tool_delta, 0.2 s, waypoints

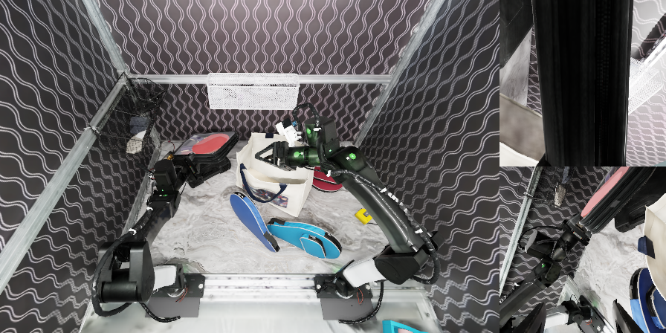R 43 487 413, -86 41 29, 50 78 37, 55. L -217 633 543, 31 17 93, -35 -89 28, 33. Camera 883, 0 79 62, 100 0 0

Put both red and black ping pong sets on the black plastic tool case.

R461530509467497480499 L552504519485520499467
